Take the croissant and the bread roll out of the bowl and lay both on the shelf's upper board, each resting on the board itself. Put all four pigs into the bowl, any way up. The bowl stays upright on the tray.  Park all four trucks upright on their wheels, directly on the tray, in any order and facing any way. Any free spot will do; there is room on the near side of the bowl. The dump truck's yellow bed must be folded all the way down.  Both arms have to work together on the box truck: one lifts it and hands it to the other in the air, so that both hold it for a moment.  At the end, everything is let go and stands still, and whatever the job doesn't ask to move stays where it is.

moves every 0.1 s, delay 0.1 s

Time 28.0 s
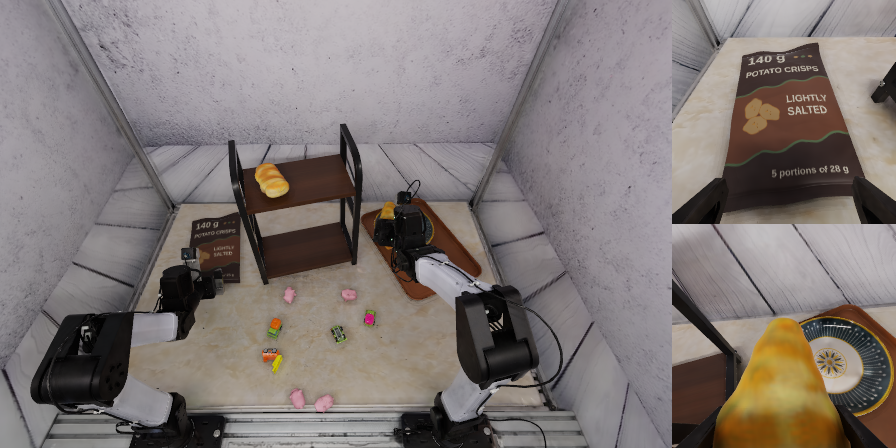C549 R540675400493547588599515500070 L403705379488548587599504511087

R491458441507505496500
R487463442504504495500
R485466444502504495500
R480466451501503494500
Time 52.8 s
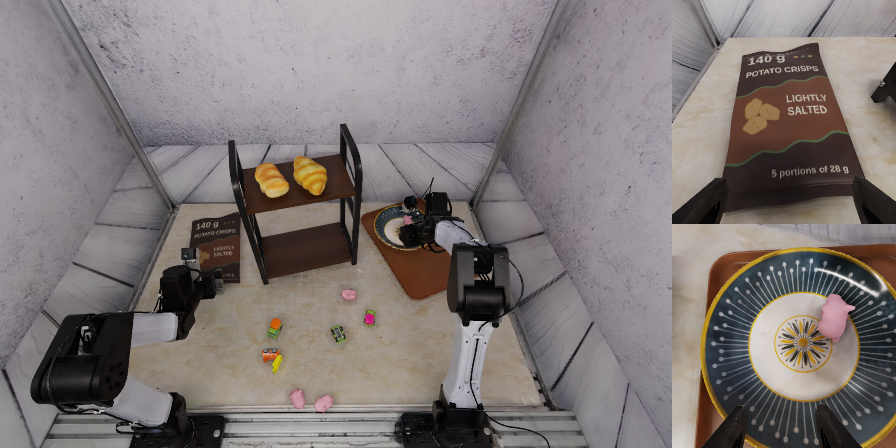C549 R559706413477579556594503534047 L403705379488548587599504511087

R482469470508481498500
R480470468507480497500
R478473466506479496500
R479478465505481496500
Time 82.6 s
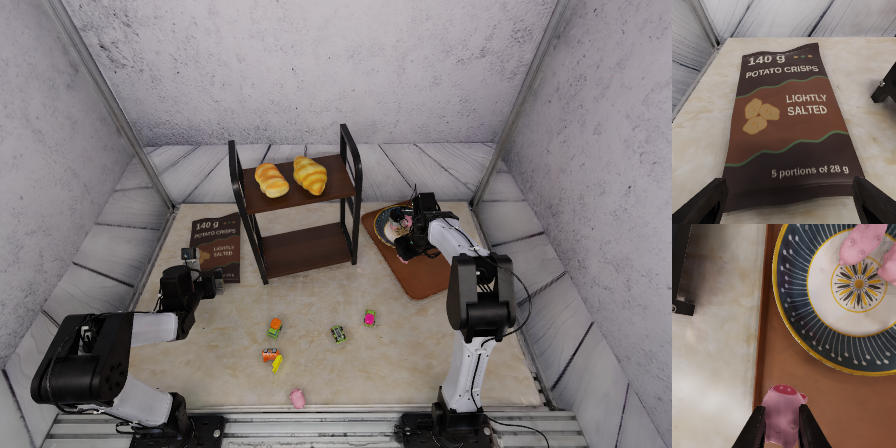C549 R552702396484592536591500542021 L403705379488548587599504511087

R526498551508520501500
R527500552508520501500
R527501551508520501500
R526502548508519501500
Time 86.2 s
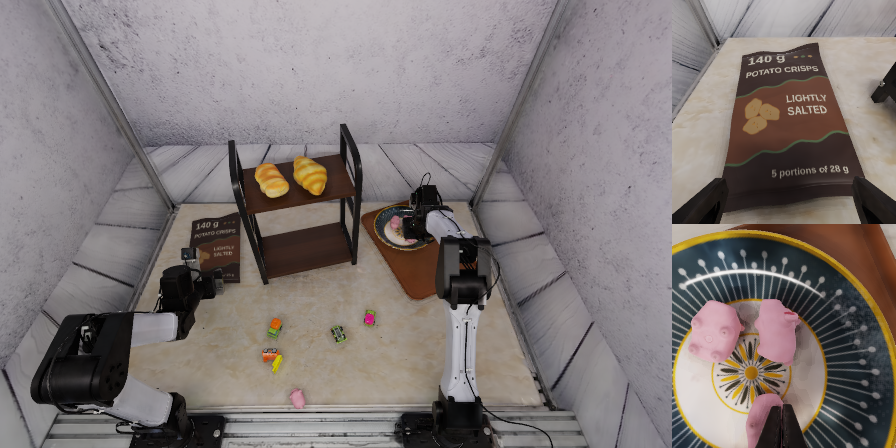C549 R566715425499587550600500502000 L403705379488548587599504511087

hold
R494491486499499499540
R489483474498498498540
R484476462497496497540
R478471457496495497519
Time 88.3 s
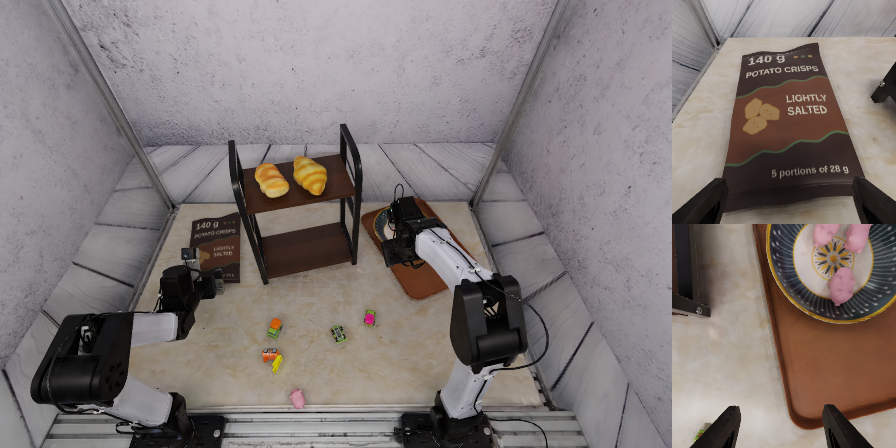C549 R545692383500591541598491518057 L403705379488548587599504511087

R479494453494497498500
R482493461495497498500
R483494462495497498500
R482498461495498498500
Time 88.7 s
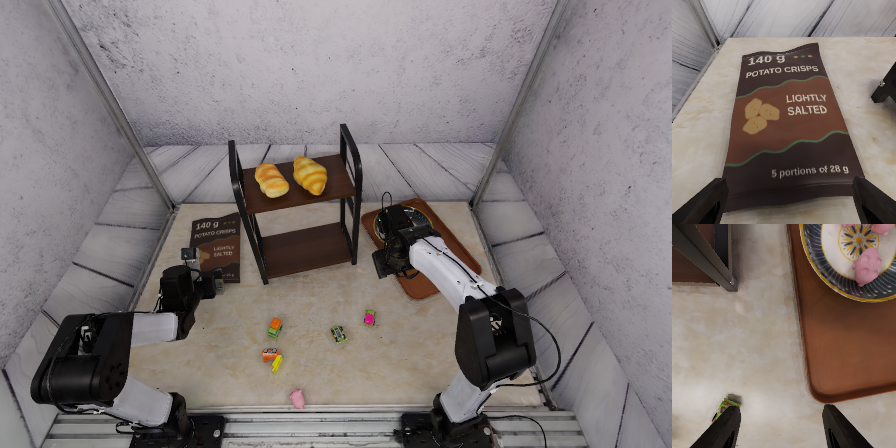C549 R538690373499592538597491523057 L403705379488548587599504511087

R479501455494497498500
R483500462495497499500
R484500464496498499500
R483502463496498499500
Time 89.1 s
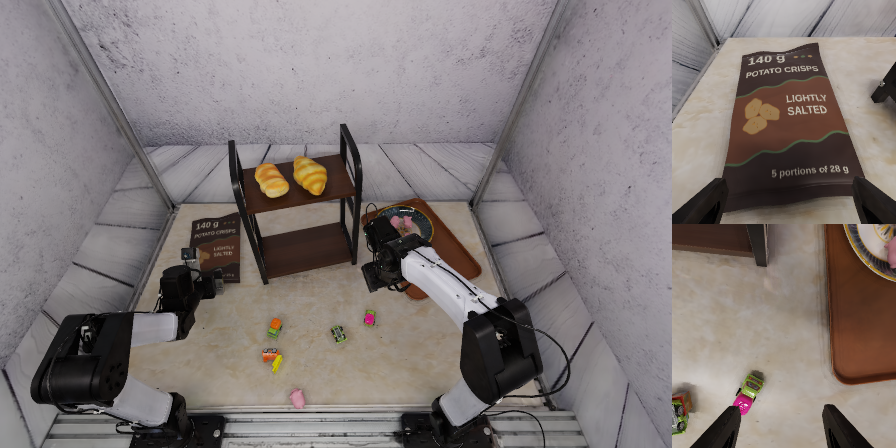C549 R531691363498594535596492527057 L403705379488548587599504511087

R478504457495497498500
R482502464495497499500
R485500465496498499500
R486499463496498499500
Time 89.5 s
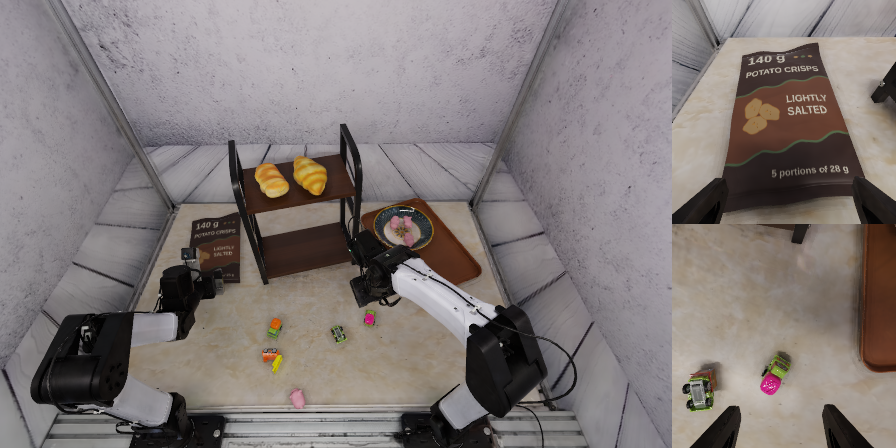C549 R523692354497595531594492532057 L403705379488548587599504511087

R482498456495497499500
R486497463496497499500
R488497464496498499500
R489497462495498499500
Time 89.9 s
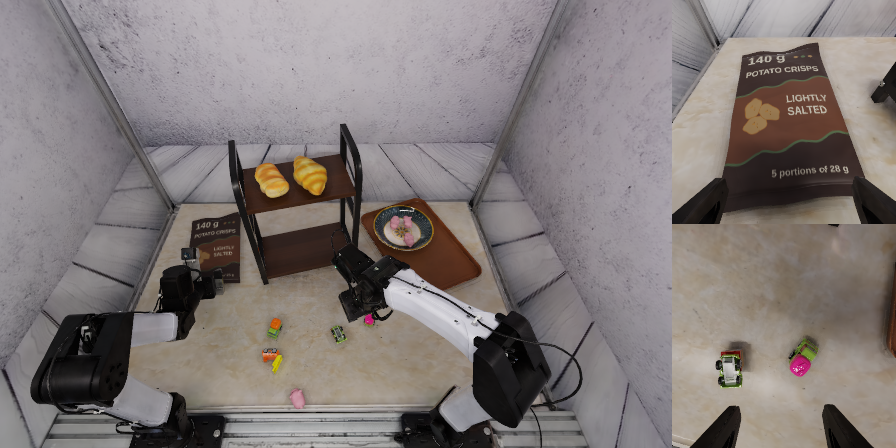C549 R516692344495596529593494537057 L403705379488548587599504511087

R485496456495497499500
R489496463496497499500
R490497463496498500500
R489498462496498500500
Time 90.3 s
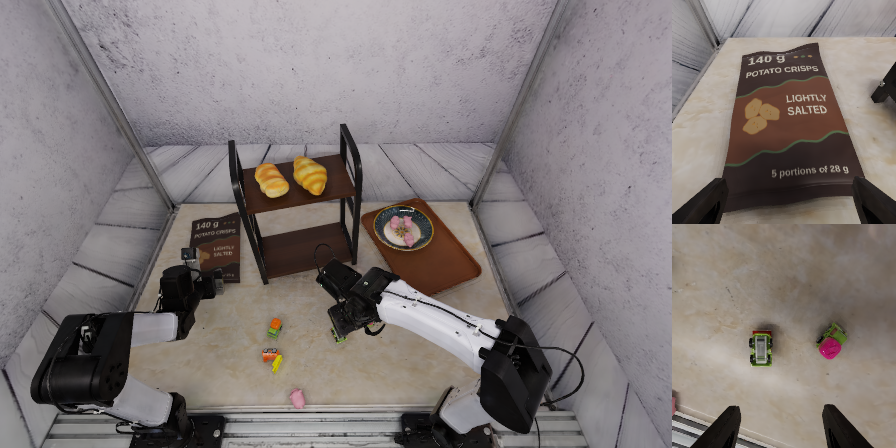C549 R509691334492596526591496542057 L403705379488548587599504511087

R485499456495497500500
R489499464496497500500
R489501466496498500500
R488503465496498500500
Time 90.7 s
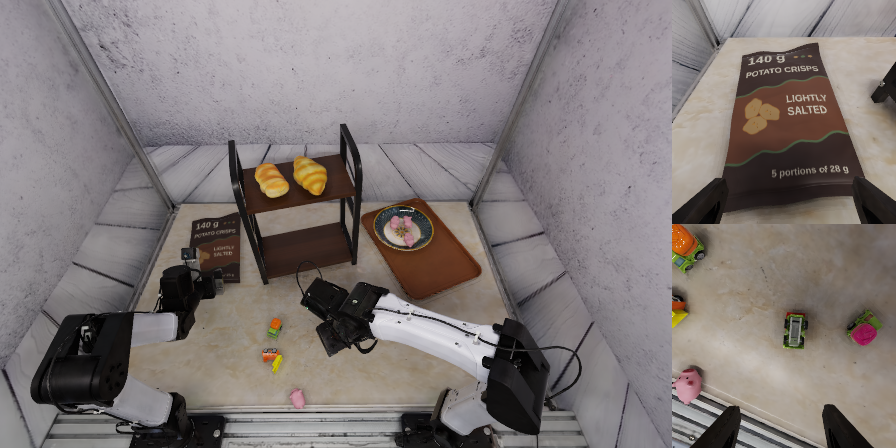C549 R502691324489597524589499546057 L403705379488548587599504511087

R483505459496496501500
R488505466496497500500
R487508469496498500500
R483511469496497501500
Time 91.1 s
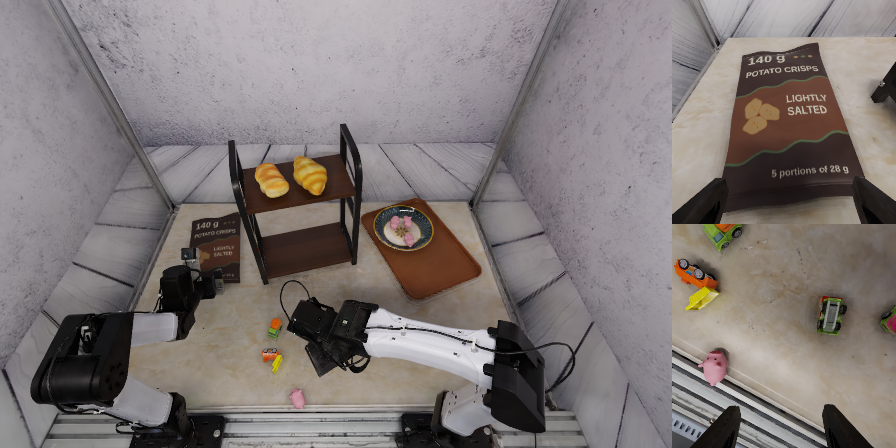C549 R496692314486597521586501550057 L403705379488548587599504511087

R477514464496496501500
R483512470497496501500
R482514473498497502500
R483515475498497502500
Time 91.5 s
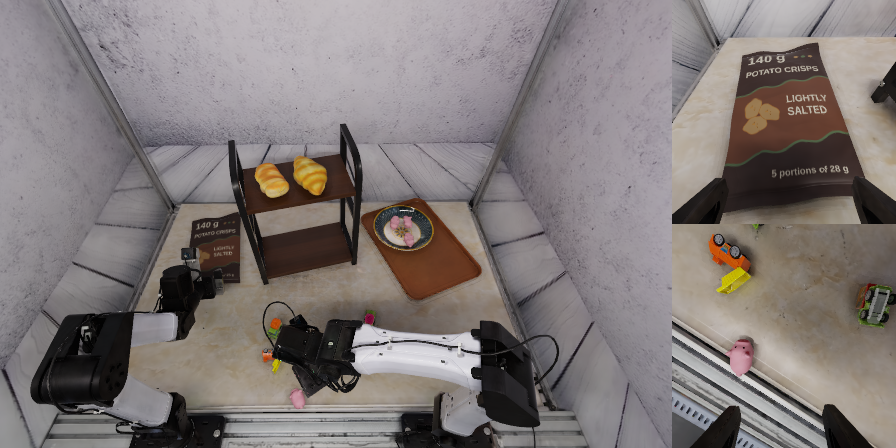C549 R489696305483597518584505555057 L403705379488548587599504511087

R482516475498497502500
R483515476498497502500
R489511483
R492511488499498501500
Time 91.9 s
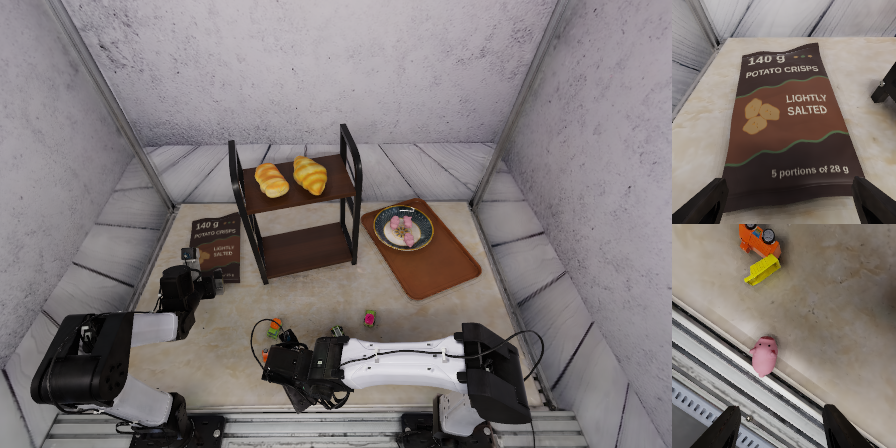C549 R483700299480596517582507557057 L403705379488548587599504511087

R495513491
R496514492
R497513492499498499500
R498511492
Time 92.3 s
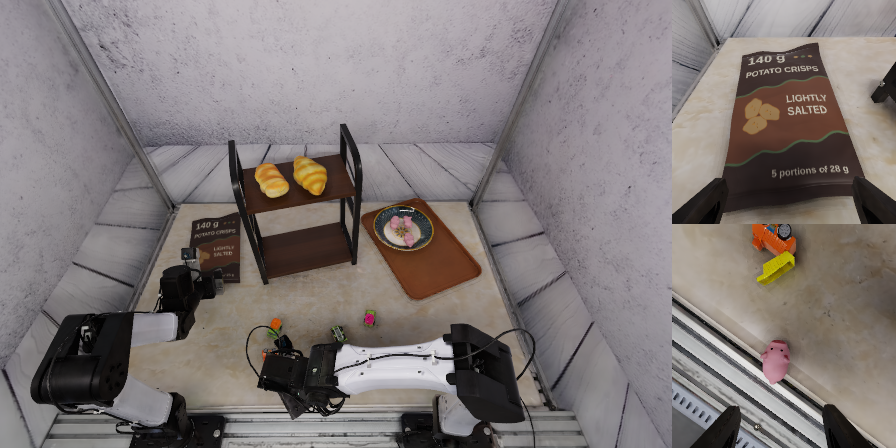C549 R481703298478596516581509558057 L403705379488548587599504511087

R499510492499497500500
R499510492499497500500
R499510492499497499500
R500508493499497499500
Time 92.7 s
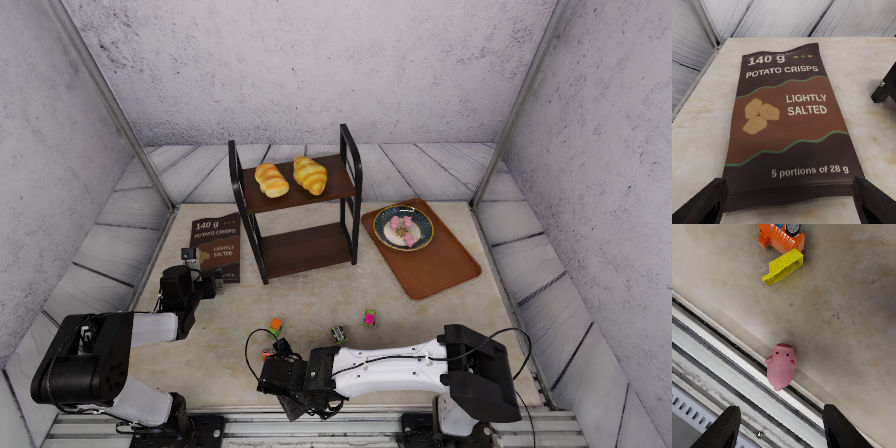C549 R479705297476596516581510558057 L403705379488548587599504511087

R501506493499498498500
R503504494499498498500
R504503494499498498500
R504503494499498498500
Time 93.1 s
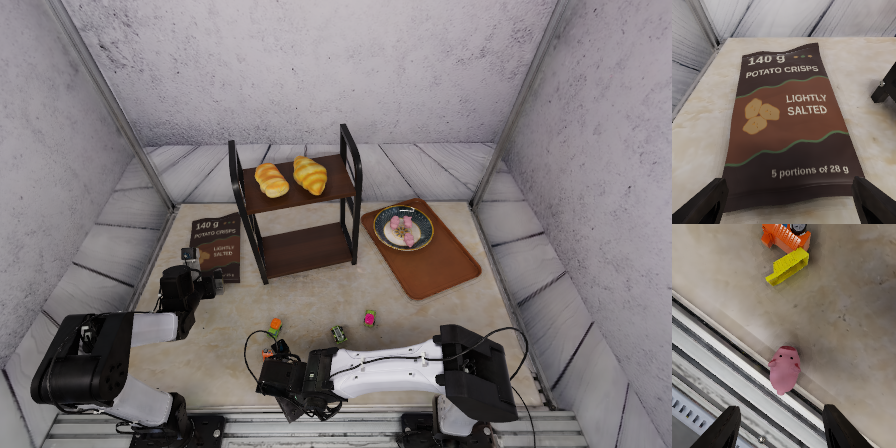C549 R478706297476596516580511559057 L403705379488548587599504511087

R504503494499498498500
R504503495499498498500
R504502497
R504502498
R503501499
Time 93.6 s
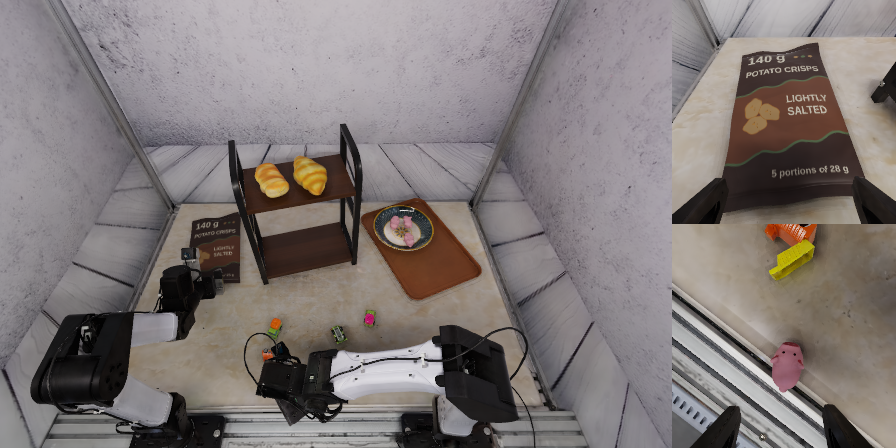C549 R479707295476596515580511559057 L403705379488548587599504511087

R503501499
R502500500
hold
hold
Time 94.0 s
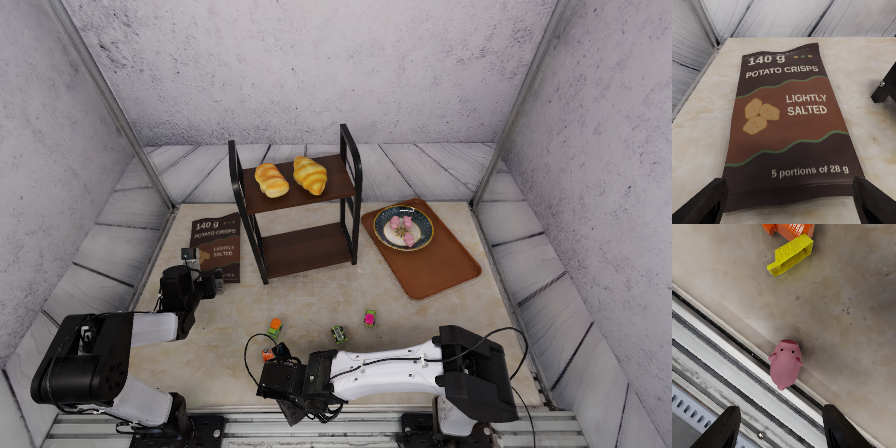C549 R479707295477596514580510559057 L403705379488548587599504511087

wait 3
R497506504501504500500
R494514508501508500500
R492519510501510500500
R491520511501510501500
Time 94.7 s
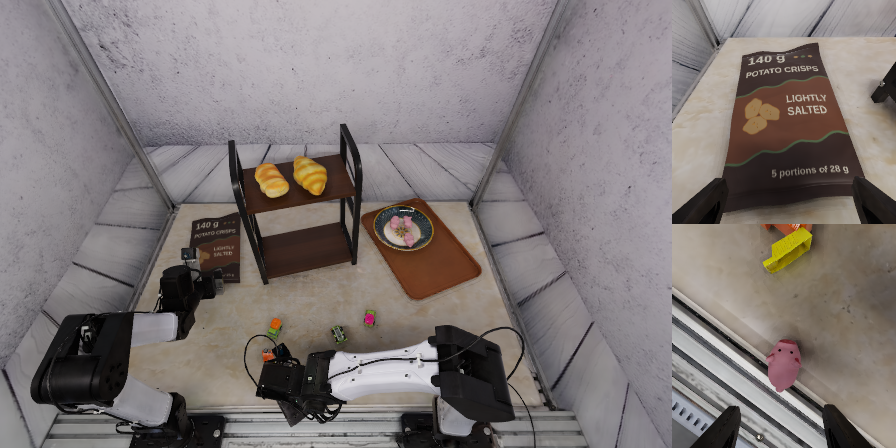C549 R479711295480597514581509558057 L403705379488548587599504511087

R491512509502509502500
R491509510502507503500
R492507510502506503500
R493508510502505503500
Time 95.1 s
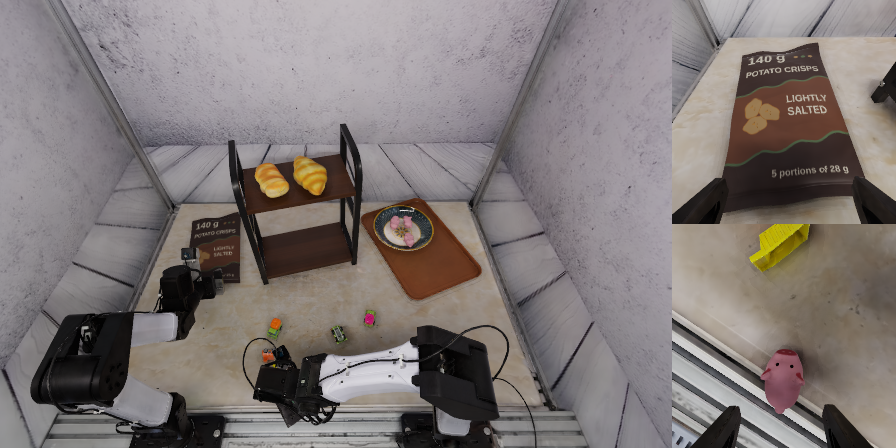C549 R478714296481597515583508555057 L403705379488548587599504511087

R494509510502504502500
R494510510502504502500
R494510510502504502500
R495508510502504502500
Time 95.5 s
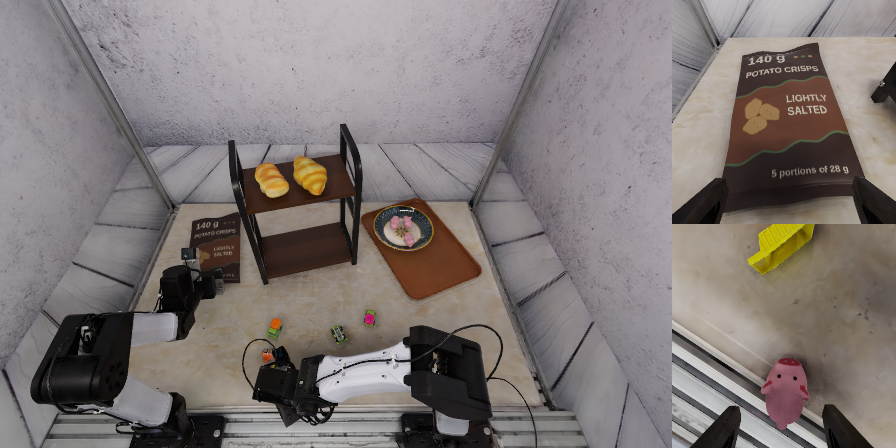C549 R477717296480597515583509554057 L403705379488548587599504511087

R495505510502504502500
R496502509502504502500
R496501508502503502500
R497501508502503502500
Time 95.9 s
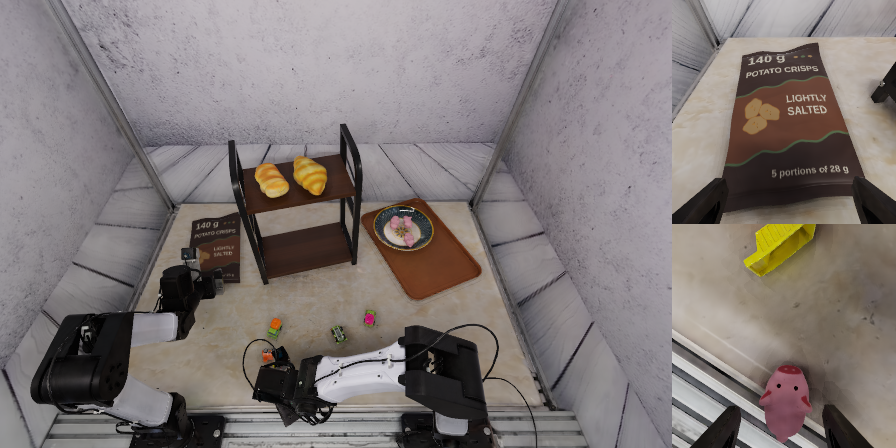C549 R477718297480597515584509554057 L403705379488548587599504511087

R498501508502503501500
R498501507502503501500
R499500505
R499500502
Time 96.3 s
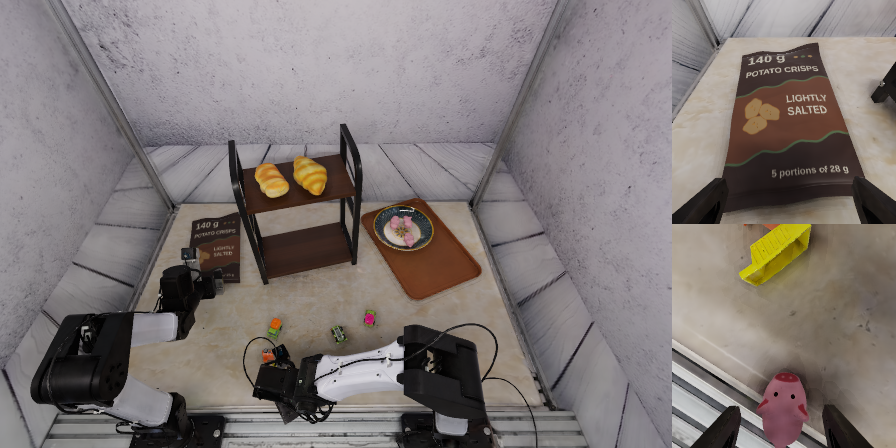C549 R476719298479596517585509553057 L403705379488548587599504511087

hold
hold
hold
hold
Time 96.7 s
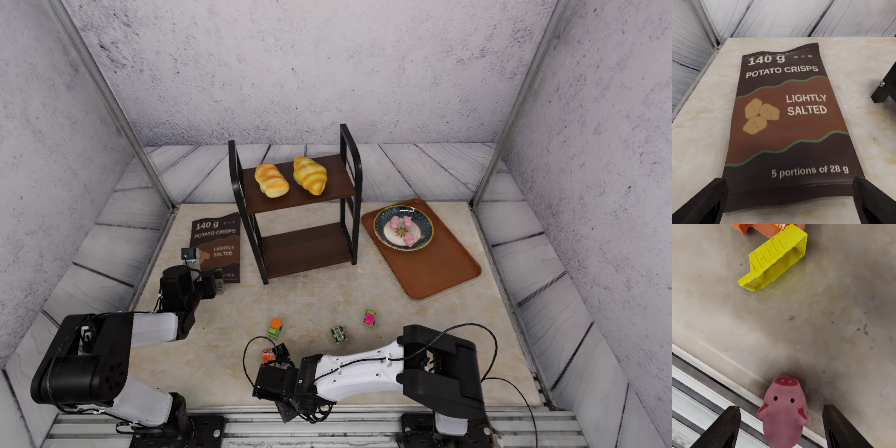C549 R476719299479596518585509552057 L403705379488548587599504511087

R500500500499500500460
R500501500499500500460
R500501500499500500478
R500502499499499500495
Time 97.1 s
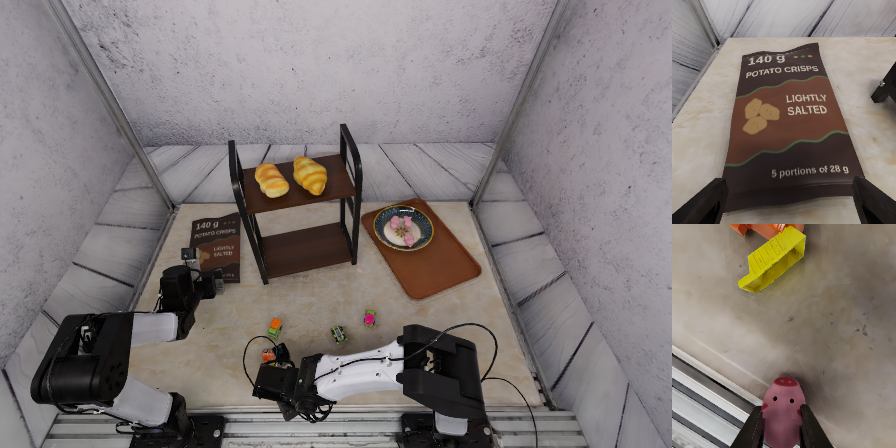C549 R476719299479596518585509551022 L403705379488548587599504511087

R500502499499499500495
R500502499499499500495
R500501499499499500505
hold
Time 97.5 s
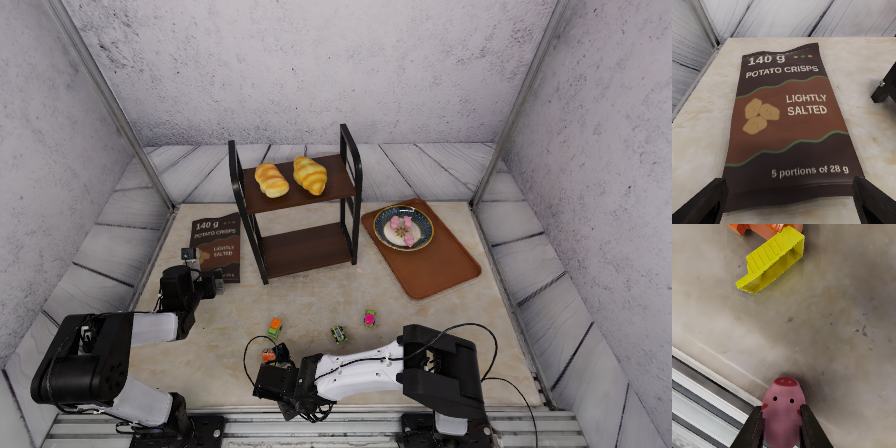C549 R476719299479596518585510551022 L403705379488548587599504511087

hold
hold
hold
hold
R500489499
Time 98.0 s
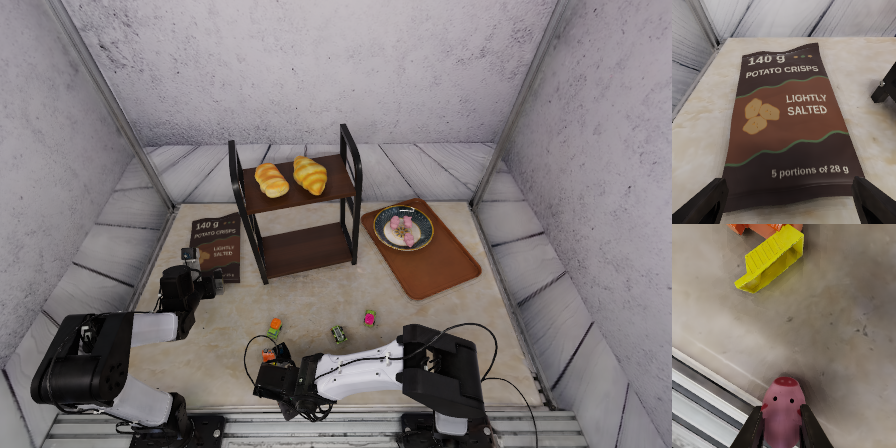C549 R476719299479596517585510551022 L403705379488548587599504511087

R501478500500500500500
R509472511501503503500
R514465523502505507500
R514467526503505508500
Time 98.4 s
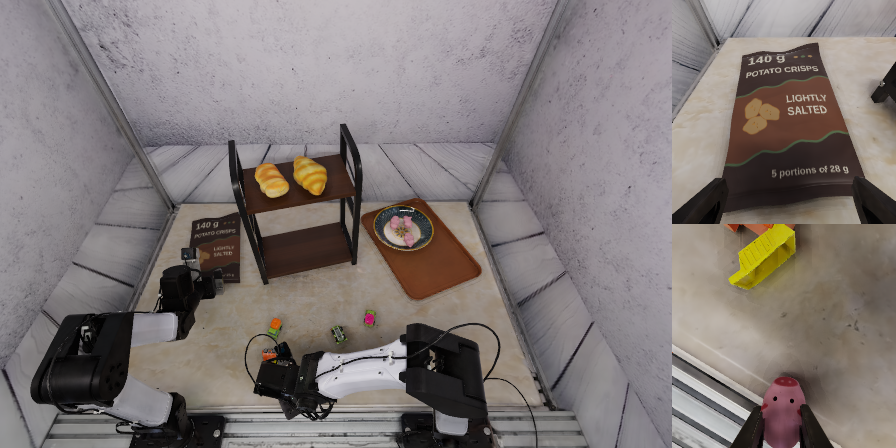C549 R477716300479596517586510550022 L403705379488548587599504511087

R519475528503505507500
R521483528502504506500
R525484532502505507500
R515483525502504507500
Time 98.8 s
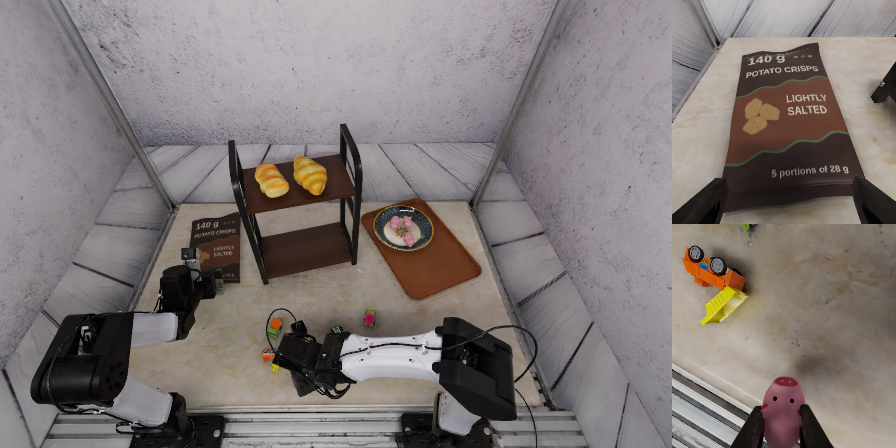C549 R485711310475595520589514543022 L403705379488548587599504511087

R511481525503503508500
R511482527503504509500
R519483533503506509500
R513484527503504508500
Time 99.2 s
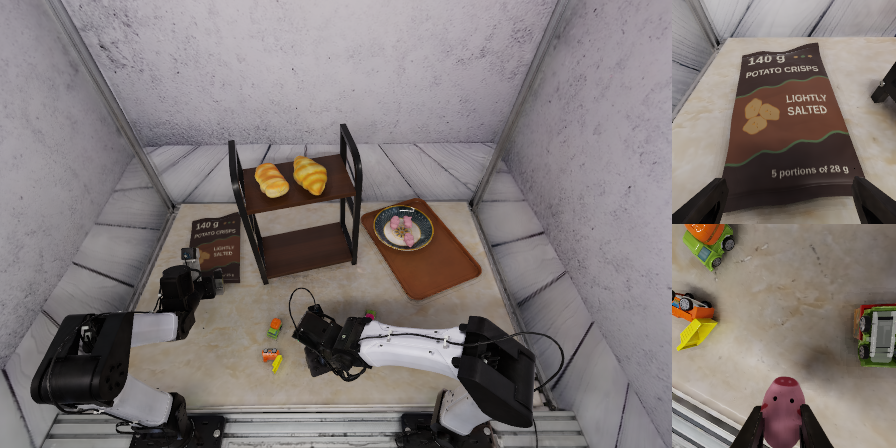C549 R492708319472593522592518536022 L403705379488548587599504511087

R511483526504503508500
R512484528504504507500
R518484534504507507500
R512484527504505507500
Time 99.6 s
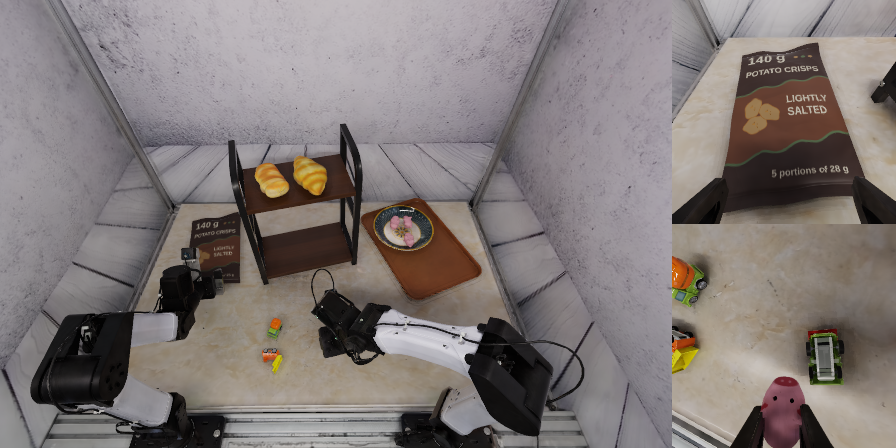C549 R500706330470592526594523526022 L403705379488548587599504511087

R512484526504504507500
R514484528503504506500
R519483535504507506500
R512484528504505505500
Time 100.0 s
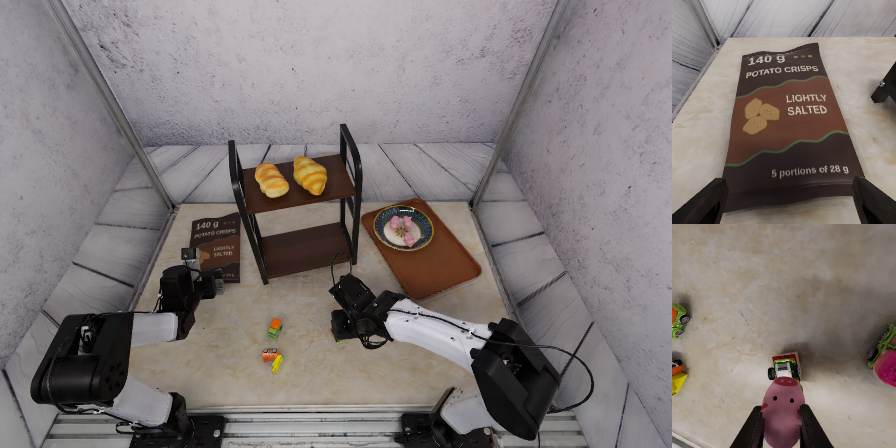C549 R507705339470591529595525518022 L403705379488548587599504511087

R509482529505505505500
R510480533505506505500
R515478542505508505500
R510480535505506504500
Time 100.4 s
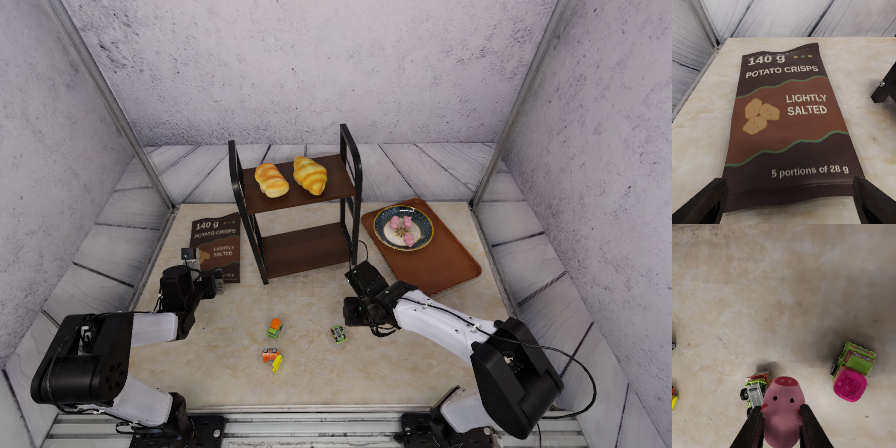C549 R513704346471590532596527510022 L403705379488548587599504511087

R510481533505506503500
R511482534504507502500
R517481541504509502500
R513483533504507501500
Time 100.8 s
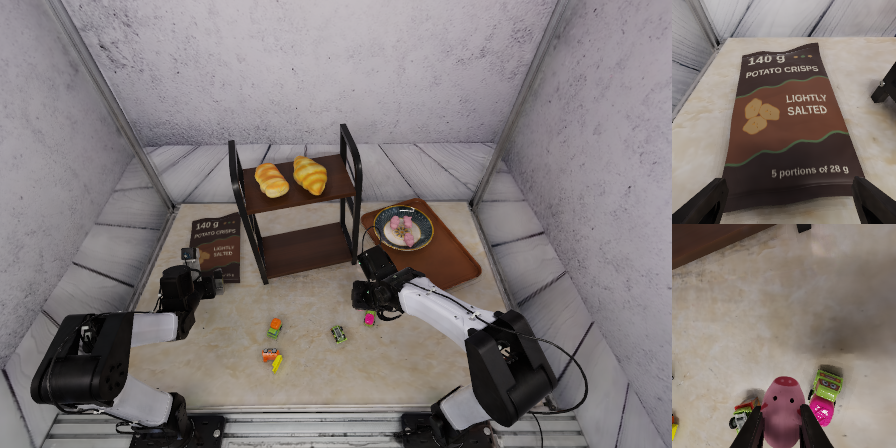C549 R519702356473590536596528502022 L403705379488548587599504511087

R514484531504507500500
R516485532504508499500
R522485540504511498500
R518485533504509498500
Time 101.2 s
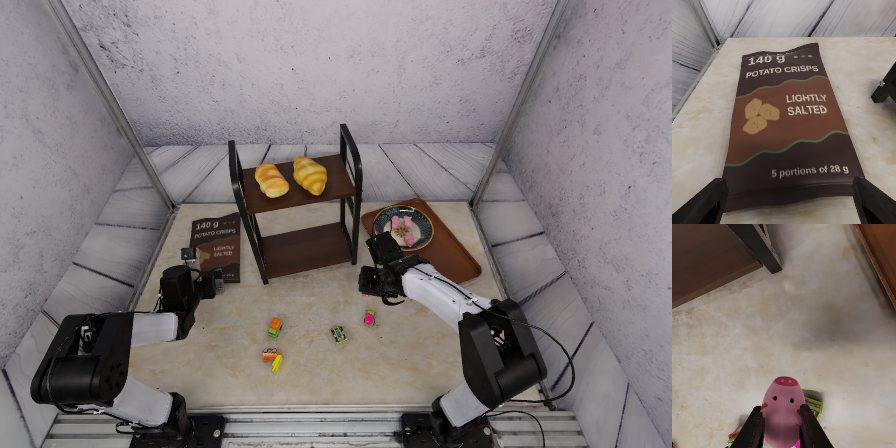C549 R524700365477589539596528493022 L403705379488548587599504511087

R518485532504510497500
R520485533503511496500
R526484540504514496500
R522486532504512496500
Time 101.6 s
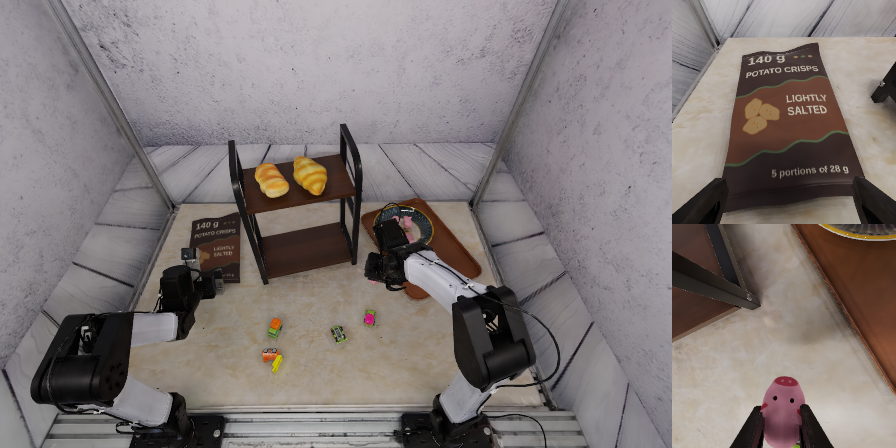C549 R530699375483589542595525484022 L403705379488548587599504511087

R522487531503512496500
R522487533503513495500
R526486541504515494500
R522487532504513495500
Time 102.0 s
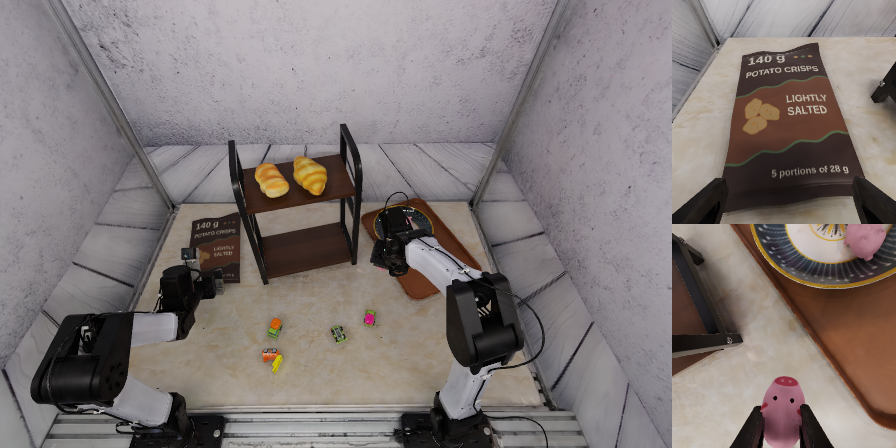C549 R537698385492589544594521474022 L403705379488548587599504511087

R522489531503514494500
R523490533503514493500
R526490542504516492500
R522491531504514493500
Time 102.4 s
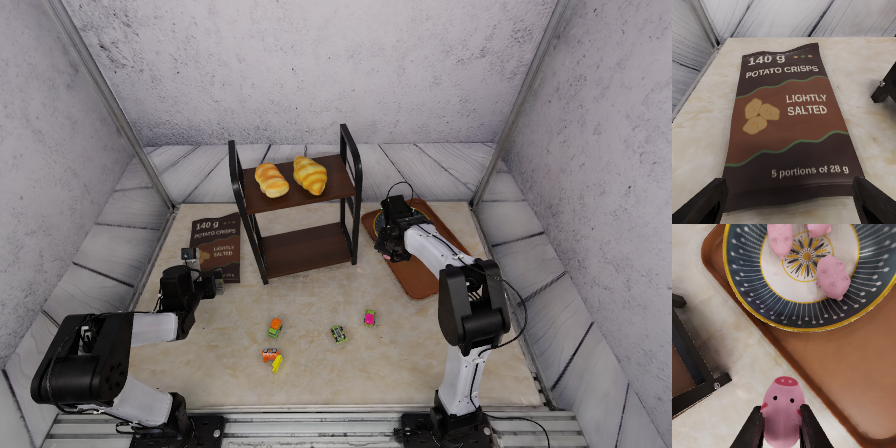C549 R544698397503589546591516462022 L403705379488548587599504511087

R521493531504514493500
R520495533504515492500
R521496543505517491500
R518496532504514492500
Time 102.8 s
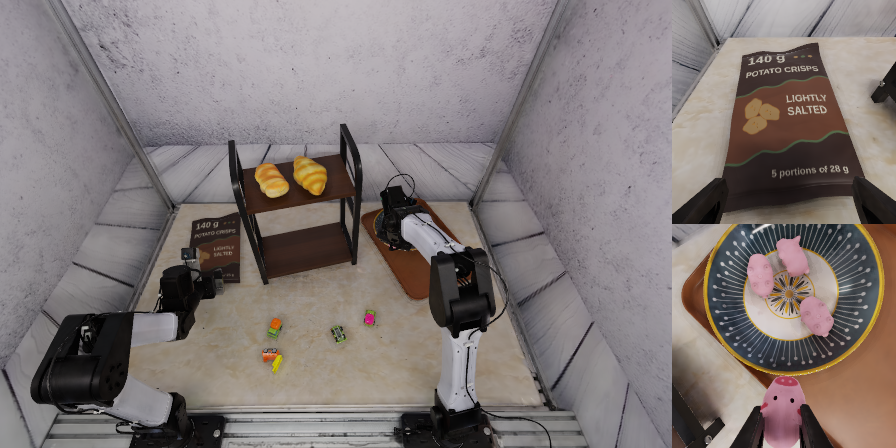C549 R548699408515587547587511452022 L403705379488548587599504511087

R516501528504515492500
R514505528504516491500
R513507535505516490500
R510505526504513491500
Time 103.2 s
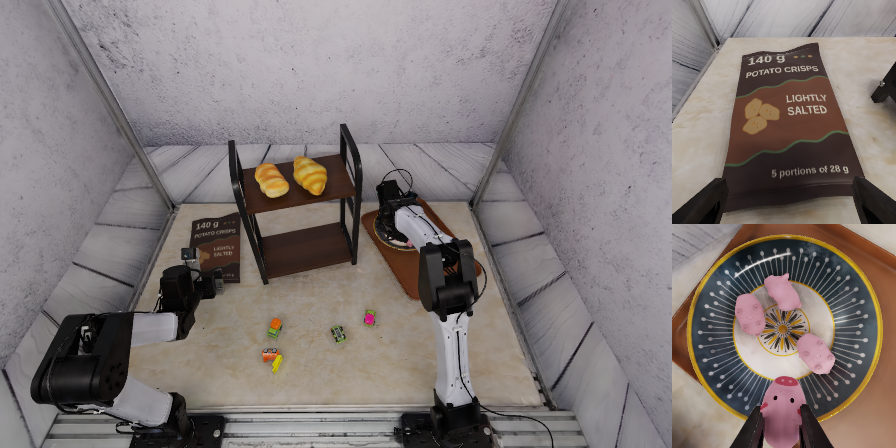C549 R551703416525585546582506444022 L403705379488548587599504511087

R507507515503512492500
R505504510504511492500
R503503511505510493500
R501504510505509493500
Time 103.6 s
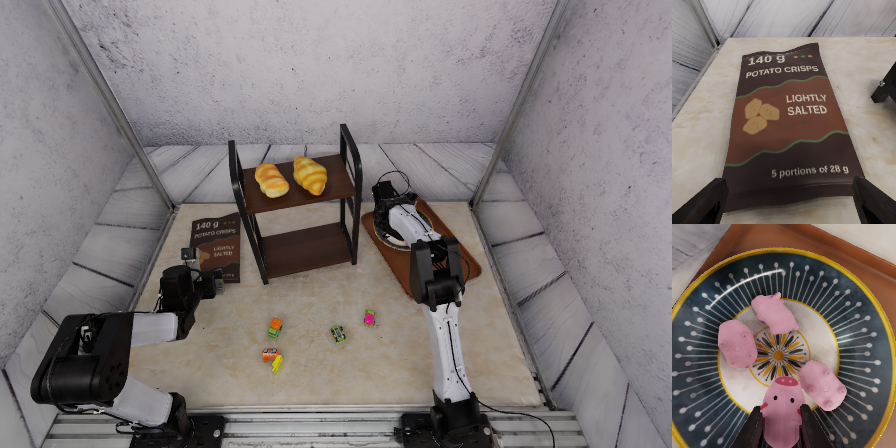C549 R554709422535583543577501436022 L403705379488548587599504511087

R499501508504507495500
R499498506504506496500
R500496505504504497500
R499497504504503497500
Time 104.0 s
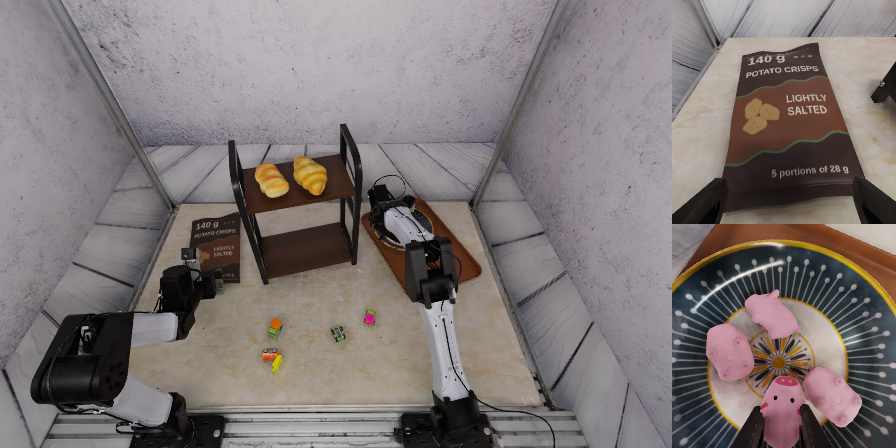C549 R555713423540582542574499432022 L403705379488548587599504511087

R499499504504503497500
R498502504504503498500
R498504503503502498500
R498504502502502498500
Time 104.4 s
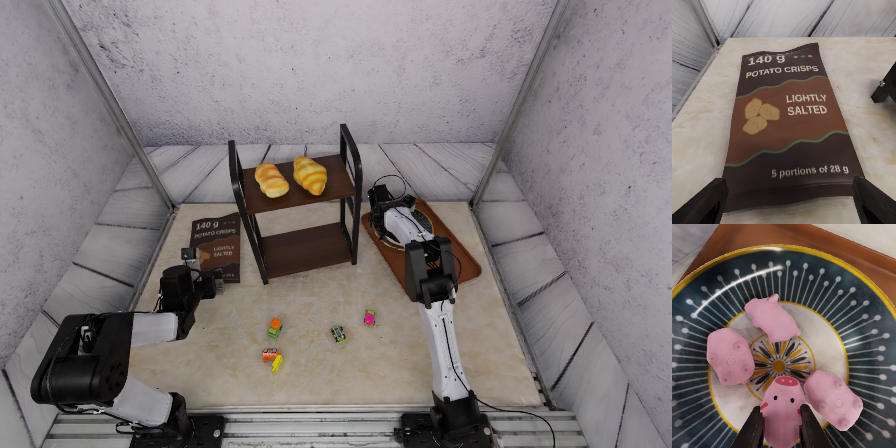C549 R555713424540581543573500432022 L403705379488548587599504511087

R498502502502502498500
R498500502502502498500
R498498502503502498500
R498498502503502498500
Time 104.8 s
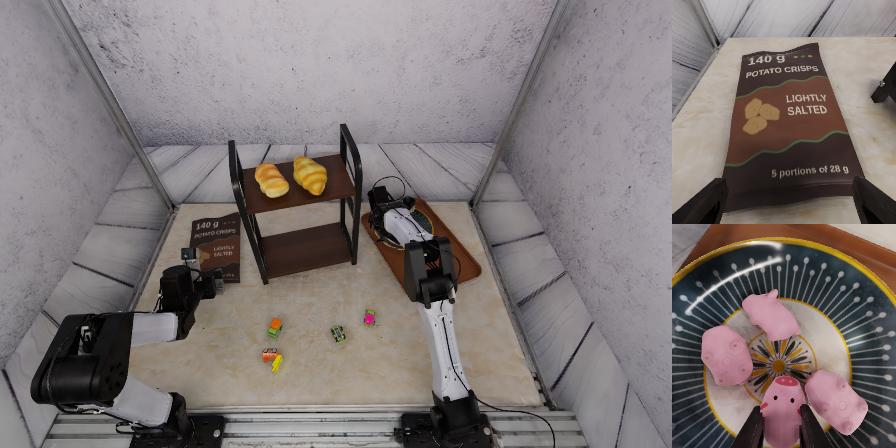C549 R555714424541581543573500432022 L403705379488548587599504511087

R498498502502502498500
hold
hold
R501497501
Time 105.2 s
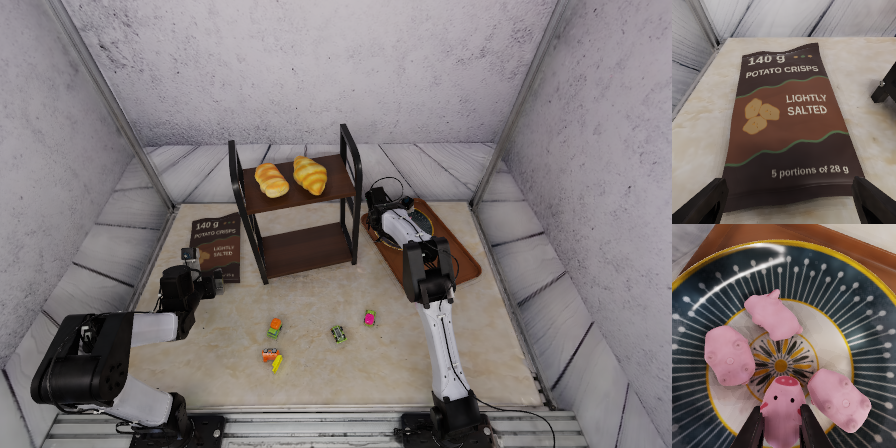C549 R554715424542580543572499431022 L403705379488548587599504511087

R500496501
R500496501
R500496501
R500497501
